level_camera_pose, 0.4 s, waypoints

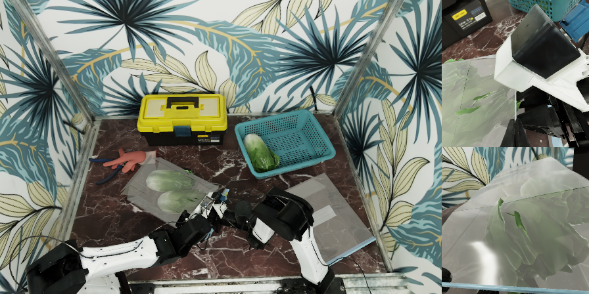R -68 945 358, -93 18 32, 35 24 90, 24. L -59 887 329, 26 60 75, 85 22 -48, 1. Camera 996, 0 83 56, 100 -1 0
R483736339407518532535524590024 L485722332526560575585522452001

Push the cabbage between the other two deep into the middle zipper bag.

R479732345408511538540520590024 L487722331530561574583522449000
